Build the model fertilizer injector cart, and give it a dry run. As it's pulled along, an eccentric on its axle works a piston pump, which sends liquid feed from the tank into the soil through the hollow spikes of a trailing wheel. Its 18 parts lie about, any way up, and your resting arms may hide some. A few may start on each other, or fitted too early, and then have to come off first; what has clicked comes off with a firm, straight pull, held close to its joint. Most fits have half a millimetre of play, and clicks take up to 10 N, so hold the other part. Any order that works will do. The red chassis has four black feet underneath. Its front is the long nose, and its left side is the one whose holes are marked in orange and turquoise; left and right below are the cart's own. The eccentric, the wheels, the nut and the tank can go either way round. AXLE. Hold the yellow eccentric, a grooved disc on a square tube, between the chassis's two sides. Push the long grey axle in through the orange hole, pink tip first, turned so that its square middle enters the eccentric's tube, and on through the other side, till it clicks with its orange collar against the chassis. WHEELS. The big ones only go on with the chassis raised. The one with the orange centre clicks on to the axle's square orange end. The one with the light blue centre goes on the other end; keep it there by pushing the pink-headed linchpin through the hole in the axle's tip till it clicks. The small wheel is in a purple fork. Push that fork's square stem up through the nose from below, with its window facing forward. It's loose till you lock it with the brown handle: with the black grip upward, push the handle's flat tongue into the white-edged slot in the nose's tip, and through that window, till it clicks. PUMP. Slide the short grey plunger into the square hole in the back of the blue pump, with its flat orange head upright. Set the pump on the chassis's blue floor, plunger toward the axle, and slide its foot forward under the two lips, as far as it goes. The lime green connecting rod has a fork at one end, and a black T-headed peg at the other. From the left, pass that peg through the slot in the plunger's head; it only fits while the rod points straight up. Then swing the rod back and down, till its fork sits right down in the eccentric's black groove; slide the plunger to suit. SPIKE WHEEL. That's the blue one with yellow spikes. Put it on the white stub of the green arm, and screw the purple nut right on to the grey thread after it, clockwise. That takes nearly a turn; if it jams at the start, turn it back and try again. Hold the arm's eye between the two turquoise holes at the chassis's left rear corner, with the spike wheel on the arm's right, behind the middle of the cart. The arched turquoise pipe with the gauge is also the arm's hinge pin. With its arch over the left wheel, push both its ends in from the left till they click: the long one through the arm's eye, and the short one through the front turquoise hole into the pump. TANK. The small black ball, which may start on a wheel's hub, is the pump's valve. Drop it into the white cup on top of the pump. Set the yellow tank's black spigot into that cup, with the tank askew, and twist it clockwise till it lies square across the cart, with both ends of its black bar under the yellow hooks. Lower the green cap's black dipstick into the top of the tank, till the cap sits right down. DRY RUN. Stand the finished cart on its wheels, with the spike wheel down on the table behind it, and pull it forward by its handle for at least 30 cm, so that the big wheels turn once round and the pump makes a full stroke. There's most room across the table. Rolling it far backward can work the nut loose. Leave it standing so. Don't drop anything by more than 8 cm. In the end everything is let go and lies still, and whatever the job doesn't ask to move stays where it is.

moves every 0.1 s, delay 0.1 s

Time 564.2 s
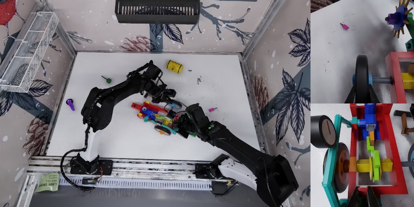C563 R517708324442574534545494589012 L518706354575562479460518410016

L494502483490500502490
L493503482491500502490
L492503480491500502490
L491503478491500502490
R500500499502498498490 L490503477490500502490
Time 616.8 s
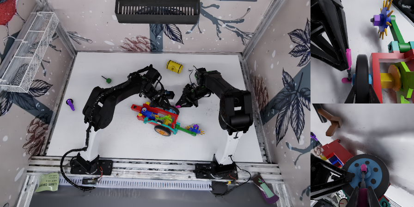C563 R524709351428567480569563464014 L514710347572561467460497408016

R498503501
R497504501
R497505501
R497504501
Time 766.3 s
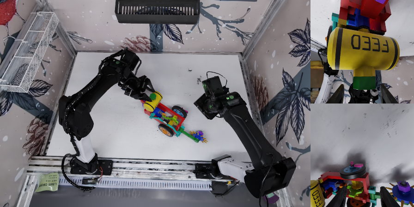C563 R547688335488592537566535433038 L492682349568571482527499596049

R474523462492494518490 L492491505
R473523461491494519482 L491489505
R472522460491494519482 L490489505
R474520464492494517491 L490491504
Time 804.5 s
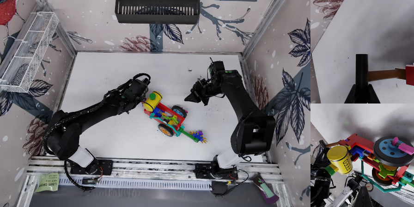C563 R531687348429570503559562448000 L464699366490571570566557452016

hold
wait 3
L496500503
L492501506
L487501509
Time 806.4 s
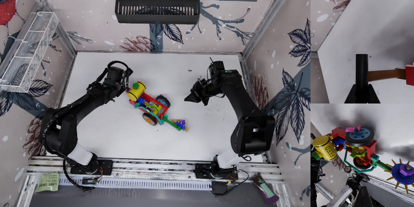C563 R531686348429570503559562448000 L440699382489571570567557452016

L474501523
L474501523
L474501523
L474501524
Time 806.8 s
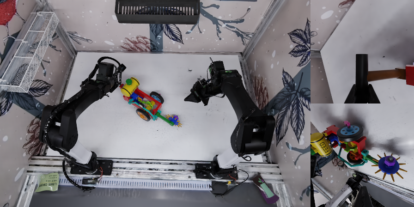C563 R531686348429570503559562448000 L432699389489571569567557452016

L474501524
L474501524
L474501523501502500490
L474501523
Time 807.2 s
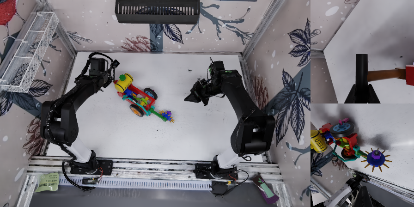C563 R531686348429570503559562448000 L423699395489571569567557452016

L473501523
L472501524
L471501524
L471501523
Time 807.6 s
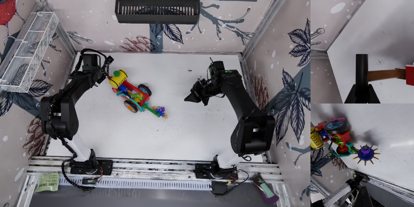C563 R531686348429570503559562448000 L415699402489571569566557452016

L471501522
L471501521
L470501521
L479502515
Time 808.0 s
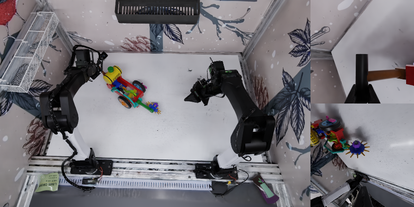C563 R531686348429570503559562448000 L406699409490571570566557452016

L481501514
L483502512
L482502513
L483502510
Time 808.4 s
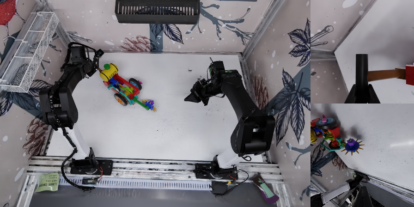C563 R531686348429570503559562448000 L402699413490571570566557451016

L484502508
L487502507
L487502507
L486502507
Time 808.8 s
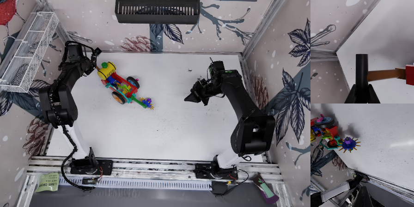C563 R531686348429570503559562448000 L399699415490571570566557451016

L486502507
L486502507
L487501506
L489502504
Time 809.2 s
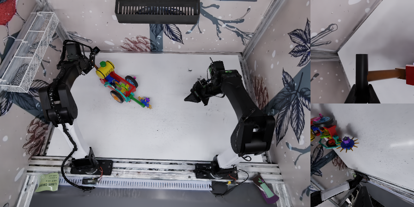C563 R531686348429570503559562448000 L397699417490571570566557451016

L491502503
L493502502
L493502502
L493502502
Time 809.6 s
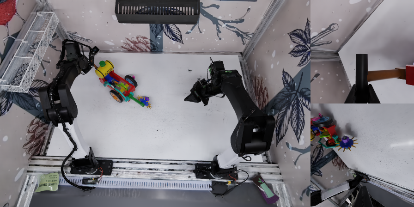C563 R531686348429570503559562448000 L396699418490571570566557451016

L493502502
L494502501
L496502500
L498501500
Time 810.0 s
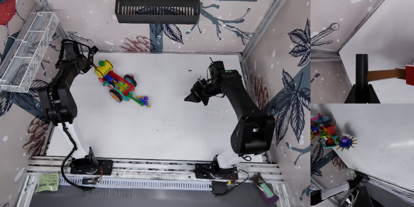C563 R531686348429570503559562448000 L395699418490571570566557451016

hold
hold
hold
hold
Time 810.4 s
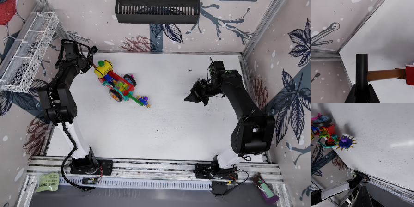C563 R531686348429570503559562448000 L395699418490571570566557451016

hold
hold
L500501499500500500522
L500501499500500500522
L500501499500500501518
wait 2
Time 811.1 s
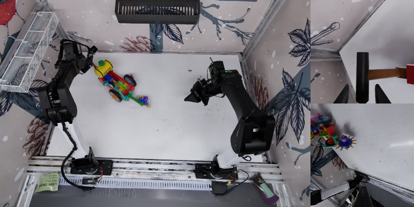C563 R531686348429570503559562448000 L394699418491571570566557452036

hold
L502498496
L502495493
L503489486
L504480481
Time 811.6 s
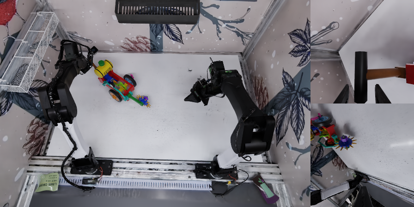C563 R531686348429570503559562448000 L394701417491572569566556451036

L505469477
L505461476
L505466478
L504476480
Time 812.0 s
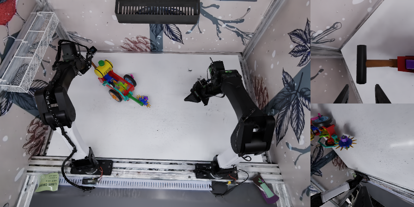C563 R531686348429570503559562448000 L395691413490569572566558452036

L503490484
L503498487496500500500
L502500489497500500500
L502498491
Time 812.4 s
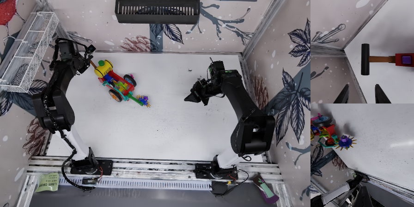C563 R531686348429570503559562448000 L396689411490570571566558452036

L502497492
L502496492
L501496493
L501495496
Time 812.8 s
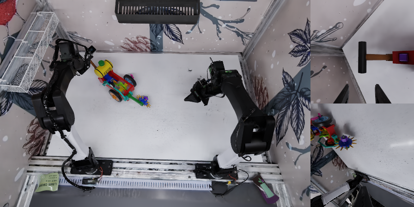C563 R531686348429570503559562448000 L396690409491571570566557451036

L500496498
hold
hold
hold
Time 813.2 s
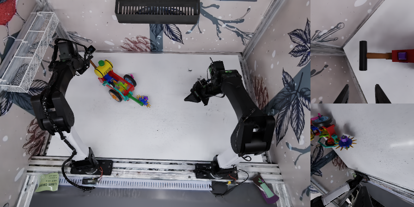C563 R531686348429570503559562448000 L396689408490571570566558451036

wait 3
R500501500500500500540
R500500500500500500540
R500501500500500500525
hold
hold
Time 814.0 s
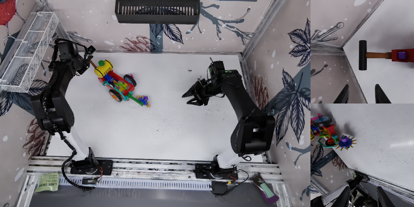C563 R531686348429570503559562448039 L396689408490571570566558451036

hold
hold
hold
hold
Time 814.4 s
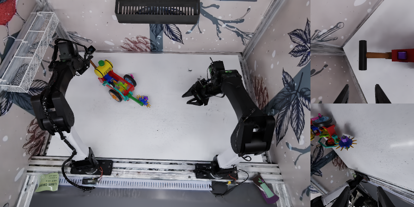C563 R531686348429570503559562448039 L396689408490571570566558451036

hold
hold
hold
hold
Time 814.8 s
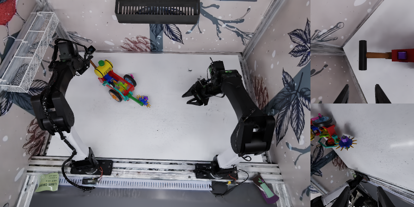C563 R531686348429570503559562448039 L396689408490571570566558451036

hold
hold
hold
hold
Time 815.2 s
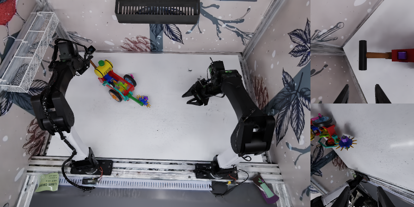C563 R531686348429570503559562448039 L396689408490571570566558451036

done
